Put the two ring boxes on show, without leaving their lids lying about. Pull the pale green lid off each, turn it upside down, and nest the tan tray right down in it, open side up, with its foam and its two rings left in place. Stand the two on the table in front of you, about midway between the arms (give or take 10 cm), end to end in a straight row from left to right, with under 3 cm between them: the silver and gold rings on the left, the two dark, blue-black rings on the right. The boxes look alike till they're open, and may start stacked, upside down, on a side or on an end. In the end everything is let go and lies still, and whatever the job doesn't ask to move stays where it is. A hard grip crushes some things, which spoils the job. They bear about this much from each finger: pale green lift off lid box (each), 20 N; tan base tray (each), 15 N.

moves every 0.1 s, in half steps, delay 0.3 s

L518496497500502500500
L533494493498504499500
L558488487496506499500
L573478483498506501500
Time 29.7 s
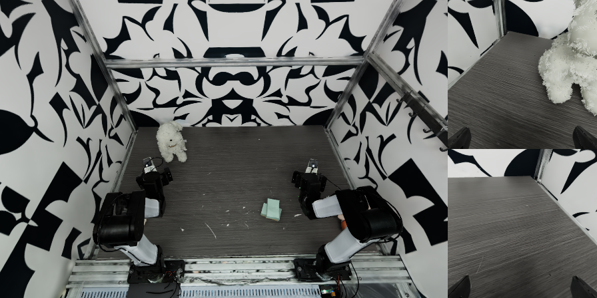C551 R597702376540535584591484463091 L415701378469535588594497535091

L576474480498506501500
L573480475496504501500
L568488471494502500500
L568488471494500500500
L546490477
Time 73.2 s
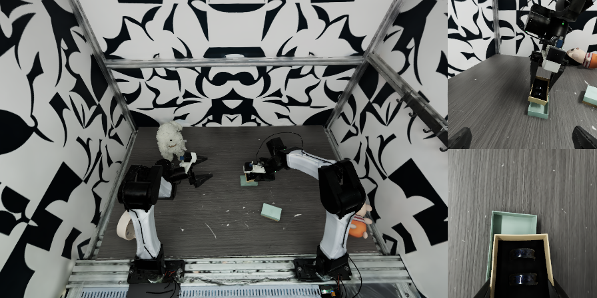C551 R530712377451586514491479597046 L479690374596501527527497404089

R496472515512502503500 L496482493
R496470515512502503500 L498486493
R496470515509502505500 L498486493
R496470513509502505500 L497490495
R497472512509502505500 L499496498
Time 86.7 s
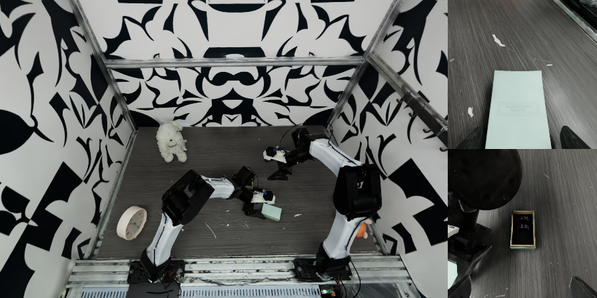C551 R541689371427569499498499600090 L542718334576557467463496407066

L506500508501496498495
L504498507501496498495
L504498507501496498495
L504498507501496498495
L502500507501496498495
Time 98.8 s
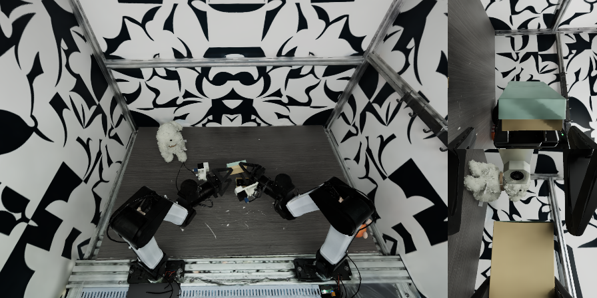C551 R510678366423496564501400495050 L503680358582497557500400495082

R499506496 L492502498
R499502498 L494502498
hold
hold
hold
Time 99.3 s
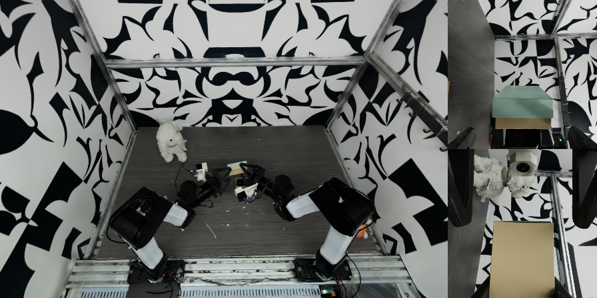C551 R511679366425498566499400495050 L501680358580497560500400495082

hold
L508500502502502501495
L515500506502504501495
L522500510501504502495
L527502516501502502495
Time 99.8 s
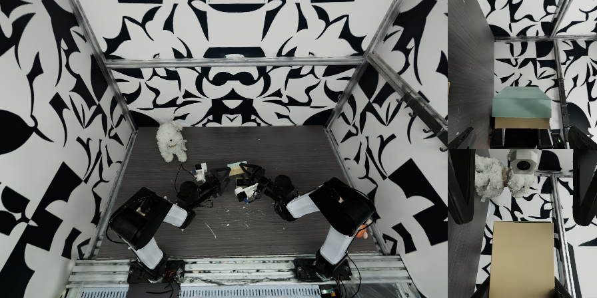C551 R511679366425498566498400495050 L501680358580497560499400496081

L529506516501502502495
L526516518498502506495
L520516518498500506495
L520512518501500504495
L522516517498500506495
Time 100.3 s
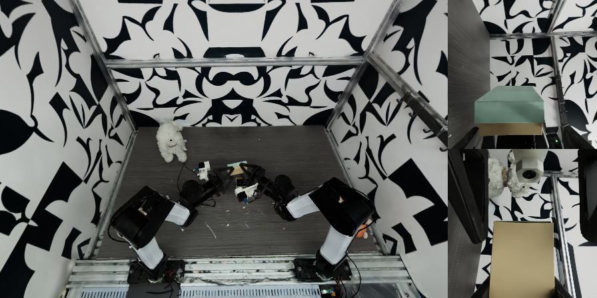C551 R511679366425498566498400495050 L505678358581494559498400494071

L519518514498500506495
L513516512498498506495
L509516513498498506495
L507516512498500506495
L507514512500500506495
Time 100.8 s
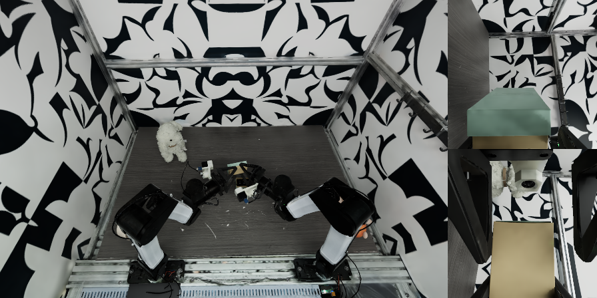C551 R511679366425498566498400495050 L507678359581494558497400493063

L507512510500500506495
L506510510501500504495
L503510505499500504495
L501508502499500502495
L500504500499500502495
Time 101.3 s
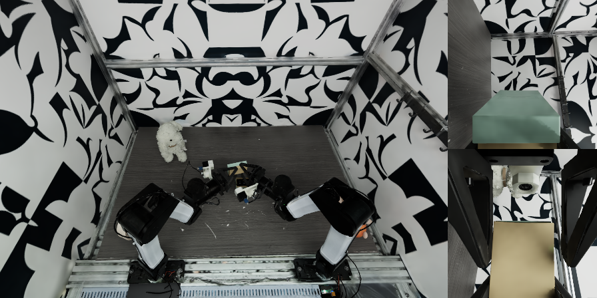C551 R511679366425498566498400494050 L508679360581495559499400494053

L500504500499500502495
hold
hold
hold
L501502498
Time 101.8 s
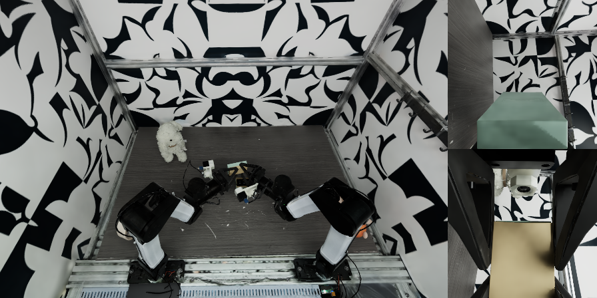C551 R511679366425498566498400494050 L508680361581496559500400494046

R499500502 L501502496
R498500506 L502502492
R498500508 L502502486
R497500512 L503502482
R494500515 L505502476
R493498519 L503502474
R492496521 L503502468
R494494523 L504500464
R494494523 L507500458500508500500
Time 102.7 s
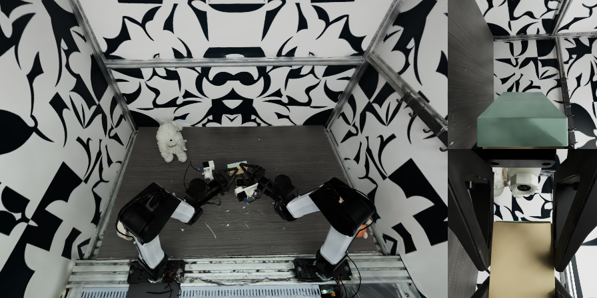C551 R511679366425498566498400496050 L509680361580497560500400494046

R507494527 L495500459500508500500
R519494528 L477498464501506498500
R539496530500500500500 L455498467504506501500
R553494532 L440496469505506504500
R541494526487500501500 L442496478511508511500
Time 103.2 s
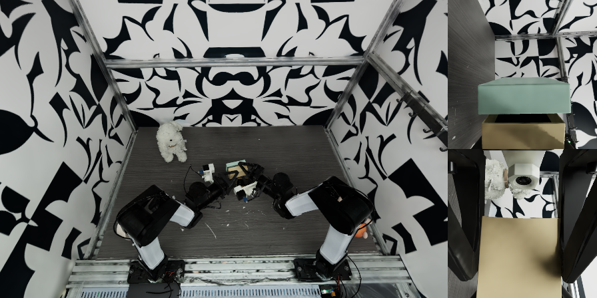C551 R510679368424499565498400497050 L508681357580497561501400494046

R520498516475496499500 L455492481517510519500
R494500507461492499500 L474494480524514527500
R479504507452492499500 L479504480526516534500
R473520507445494497500 L481512480525516538500
R474536505440496493500 L480518482526516541500
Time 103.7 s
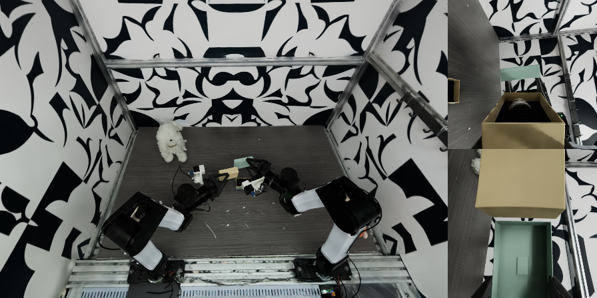C551 R518679373425504566498400504050 L498680355580500560507401489046

R471548500436496492500 L482514484528518541500
R472550496434498492500 L481512486529520539500
R474548497434498492500 L482506489531522538500
R474548495436500490500 L482502489533524536500
R472552494434500490500 L482500489534526534500
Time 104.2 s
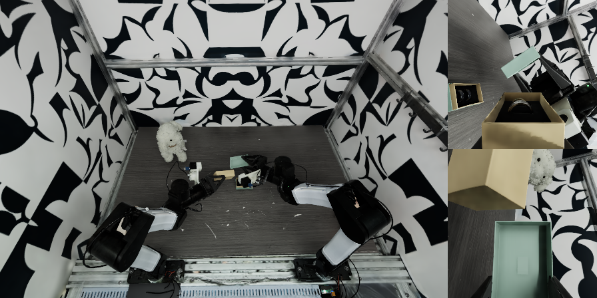C551 R513681375424524560497406533050 L494682354583510555529408474046

R472564490433502487500 L480500488535526533500
R474578491429502486500 L481498486537528531500
R477580487430504484500 L481498486537528531500
R477576487432504485500 L481496486538530527500
R478572483433506486500 L481494486541532526500
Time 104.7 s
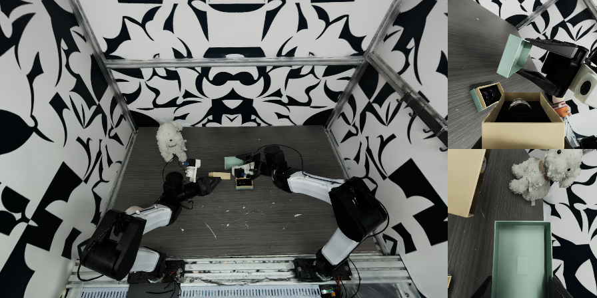C551 R508685377425545549494422562050 L488684355585520549544422455046

R476572483433506486500 L479496486541532524500
R476574481432506483500 L479496486542534522500
R477578479433508481500 L479496486543534518500
R479580478433508481500 L479498486543534516500
R482584474433510479500 L480504484542534514500
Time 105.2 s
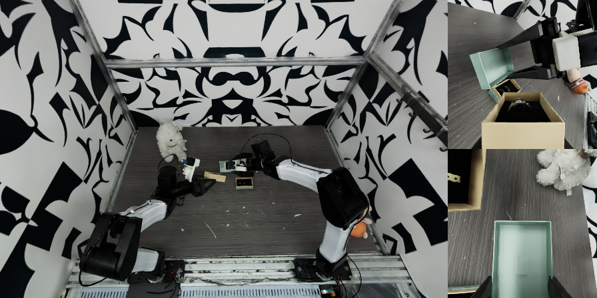C551 R502695379431565533493448585050 L483686355587526542549443434046

R483584472435510480500 L480504484540534511500
R492568471449506484500 L488500484532528505500
R497562468456504488500 L490496485531524502500
R498554470461504489500 L492496485529522500500
R494550478467502491500 L489496489527520499500
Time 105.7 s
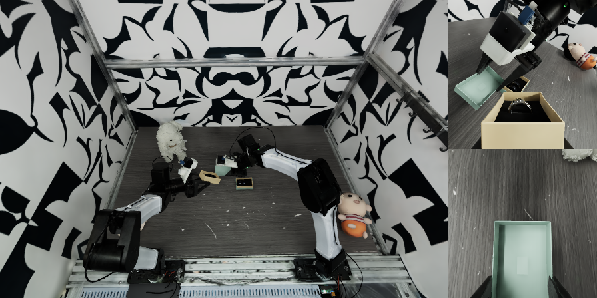C551 R497706381440579515496479598050 L477687355590527535542467416046

R493542479475500493500 L493494490521518500500
R496538476478500496500 L494490490519516497500
R498534479482498497500 L494490490519516497500
R497534482486498498500 L493494490518514497500
R496538484486498498500 L490494491518514497500
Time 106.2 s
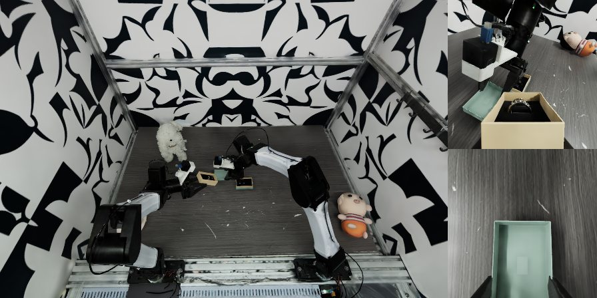C551 R496714379445584504499494600050 L475687355592525530535482408046

R496534484488498499500 L494492492514512496500
R496532484489496501500 L492492492514514496500
R496532486491496502500 L492494492516514494500
R496532486491496502500 L494494490512512495500
R499532483490496499500 L499494489507510496500
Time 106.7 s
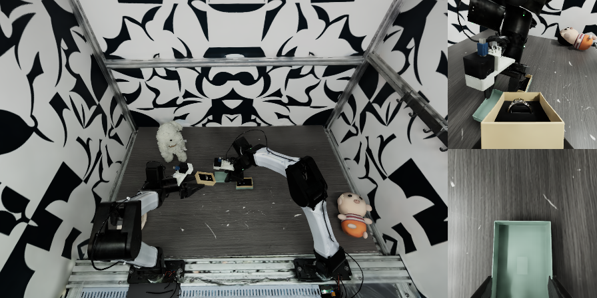C551 R496717379446584502500497600050 L473688355593522529531492405046

R499532481488496499500 L501490488505508495500
R502532480488496499500 L501490490502508494500
R501530482488496499500 L501490490500506494500
R501530482488496499500 L501492490498506493500
R500526484490496497500 L502494492497504495500
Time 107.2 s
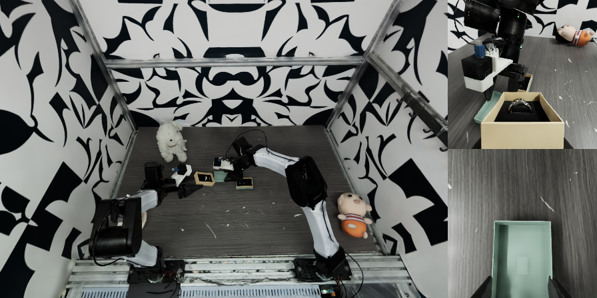C551 R496717379445584503500496600050 L472688355594521527528499404046

R502516486492498498500 L502496494
R503506490
R502506492
R504506495
R503504497
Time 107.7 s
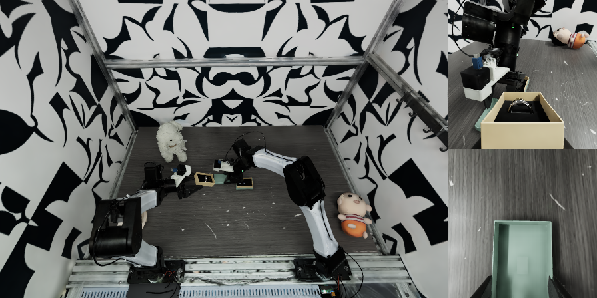C551 R496720378445583499499500600050 L472687354595519525525498403046

R501504498
R501504498
hold
hold
hold
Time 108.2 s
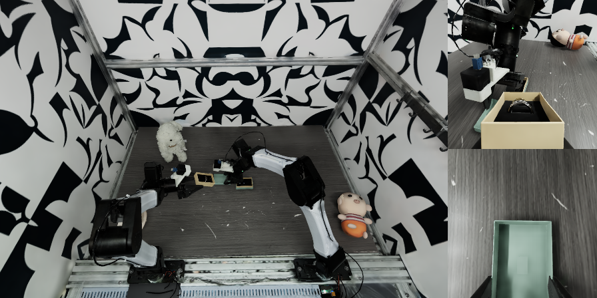C551 R496720377445583499499501600050 L472687354595518524525497403046

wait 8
R502502501500500500530
R502500501500500500530
R501496502502500501517
R502492507
R502492509
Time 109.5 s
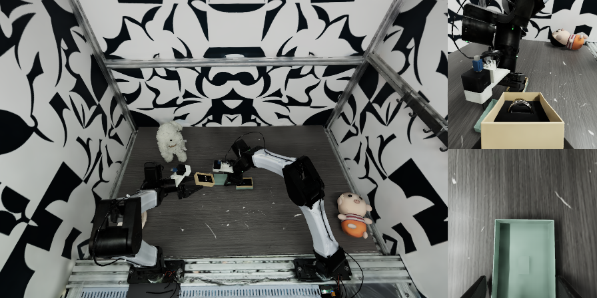C551 R496721376446584497498502600071 L472687354595518524525497403046

R502492509
R502492509
R502494507
R502494507
R502494507
R502494507
R501494504
R501494504
R499494502
R500494500
R498494499
R500494500
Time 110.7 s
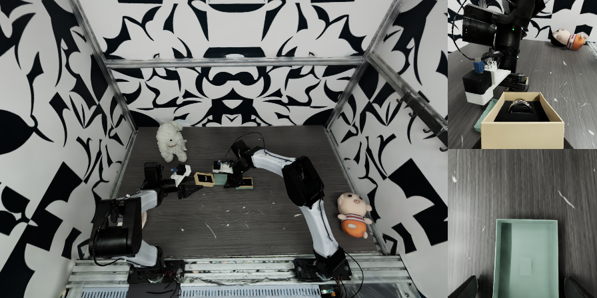C551 R495721376446584498498502600079 L472687354595519524525497403046

R501494498
R501494498
R499484498
R499474498
R502448492497496510500
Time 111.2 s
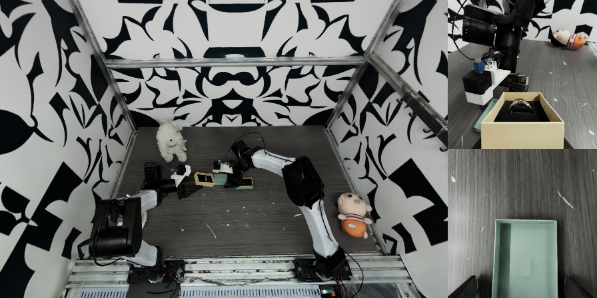C551 R495721377446584498498501600079 L472687354595519524525497403046

R503420490495492517500
R503394482493486531500
R502378478494482544500
R499400481496484538500
R497404472494482542500 L513502506499502502500
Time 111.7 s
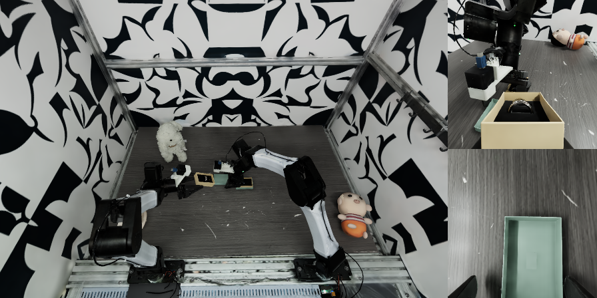C551 R497718375445584495497504600079 L472687354595519524525497403046

R495406465493478548500 L524504509
R495424467495480540500 L524502511
R497410474498482543500 L545504519498502506500
R494406476500482544500 L556510524496500507500
R497408474500482544500 L563510528496500507500
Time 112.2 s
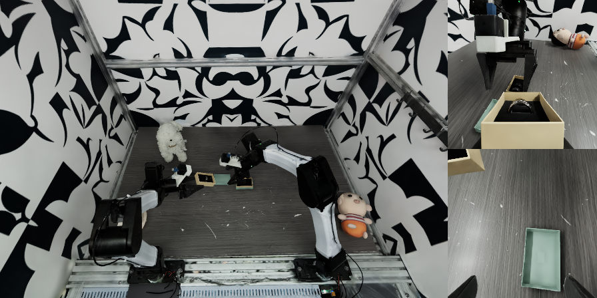C551 R499703371430570487490507599079 L473687354595519524525498403046

R497410481502484544500 L553504532
R497418482503484540500 L543498533
R496426484504486537500 L536496529
R496432486505488533500 L532496528
R496438486505490528500 L526496526
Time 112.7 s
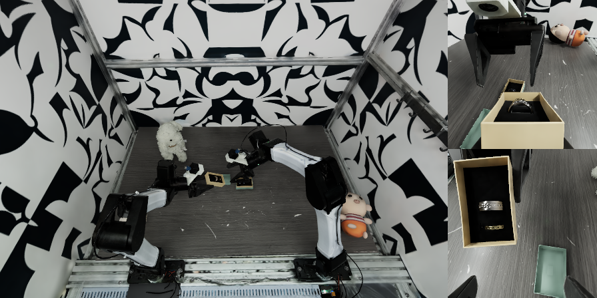C551 R500693367419555481482508598079 L483689355595523521523497403046

R496444491506492524500 L523496523
R497446495506492524500 L519496520
R499448496506492522500 L518496517
R500448494506492522500 L518496517
R500450494504492522500 L518496516
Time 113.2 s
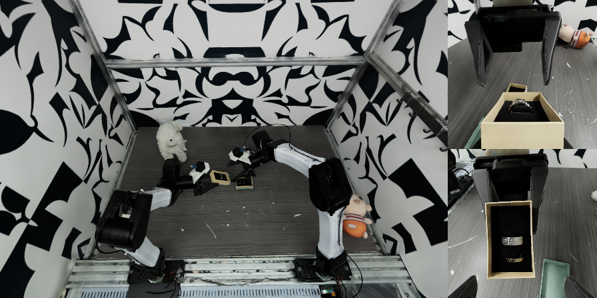C551 R500686365414545477477506597079 L488689357594524523524497403046

R499454496505494518500 L515496514
R499460498506494516500 L511498513
R498464499506496514500 L508498515
R498466499507496512500 L508498515
R500466500505496512500 L509498513
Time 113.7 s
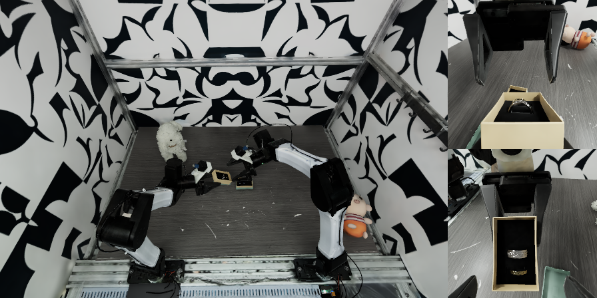C551 R500683364412540475475505597079 L490688357594524523525497403046

R500470500506498510500 L507498510
R499478502504498507500 L505498505
R498488501
R498496501
hold
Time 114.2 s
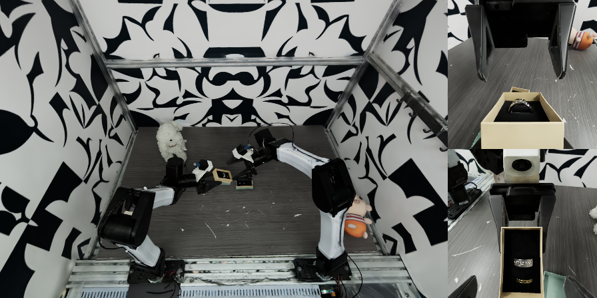C551 R500680364410536475474502596079 L491688359594523523525497403046

hold
hold
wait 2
R499504502
R500506500
R500506500
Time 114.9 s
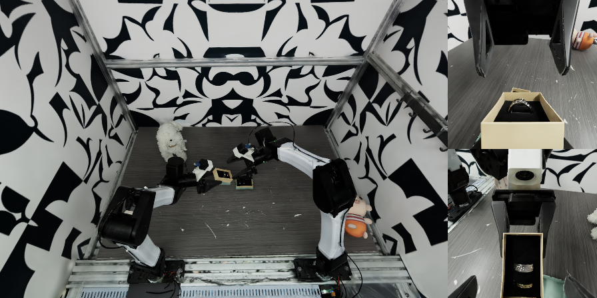C551 R500678364410535475473501596079 L491688359594523524525498403046

R500506500
R500506500
R500506500
R500506500
R500506500
R500506500
R500506500
R500506500
R492508498499502498495
R485512496499502498495
R478518496499502498495
R476524491497502497495
R474524489497502497495
R477524492497502497495
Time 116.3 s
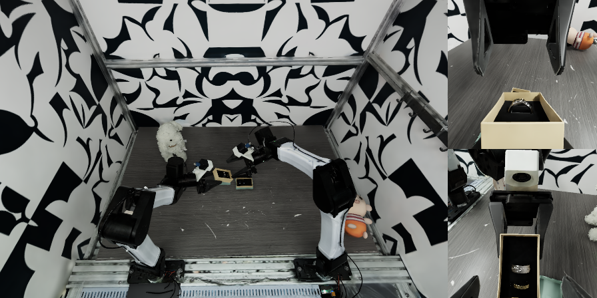C551 R499678365410535476474499596075 L491688359594523524525498403046

R483520495497504497495
R484520498497504497495
R485524496
R483522493
R487520494
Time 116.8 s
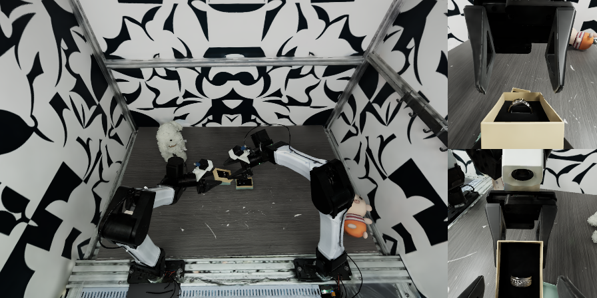C551 R496680363410535476474499597066 L491688359594523524525498403046

R491520495
R495518496
R497518497
R497518495
R497518495
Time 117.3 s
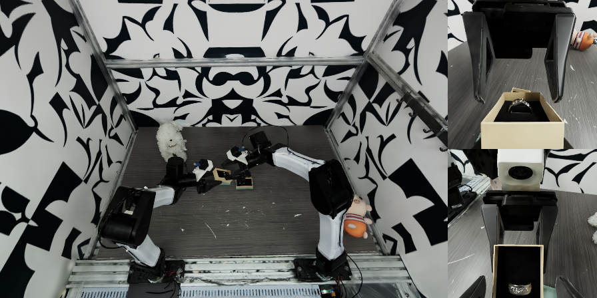C551 R494681363409535476474499597064 L491688359594523524525498403046

R497516495
R497512497
R498508499
R500504500
hold
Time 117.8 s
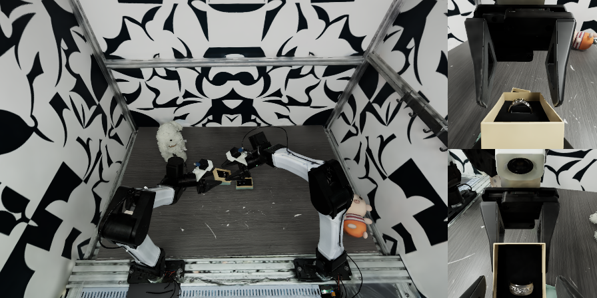C551 R494683363410536476475501597064 L491688359594523524525498403046

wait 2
R499498496500500500495
R498498493500500500495
R498496493502500501495
R499492496501500502495
R501488498503500503495
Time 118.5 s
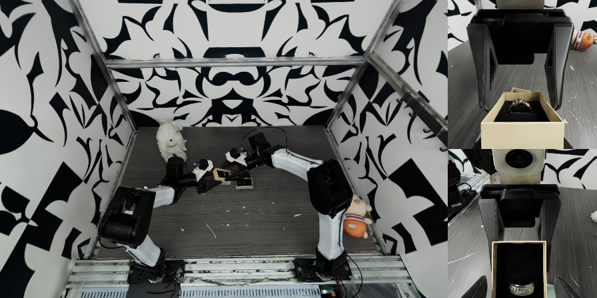C551 R494684363410536476475502597061 L491688359594523524525498403046

R500486500503500503495
R500484500503500503495
R500484500503500503495
R500484500503498503495
R500486500504498501495
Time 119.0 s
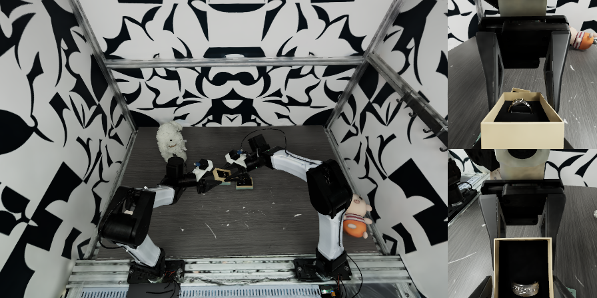C551 R493685362410536476475503597052 L491688359594523524525498403046

R501486498
R501486498
R501486498
R500486500
R500486500
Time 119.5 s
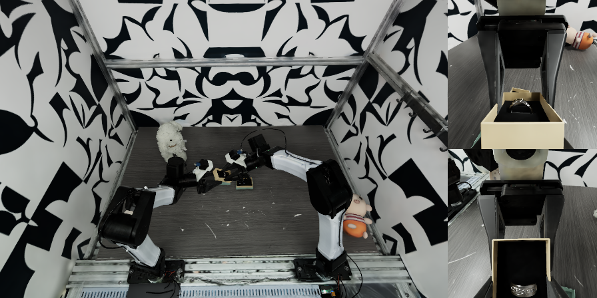C551 R493685362410536476475503597046 L491688359594523523524497403046

R500486500
R498488499
R498488499
R498488499
R498488499
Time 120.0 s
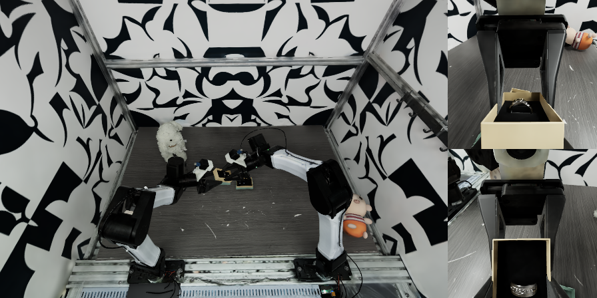C551 R493685362410537476475502597046 L491688359595523523524498403046

R498490499
R498490499
R498492499
R498492499
R498492499
R498492499
R498492499
R498492499 L500504500498500501540
R498492499 L500504500498500501540
L501502498500500500526
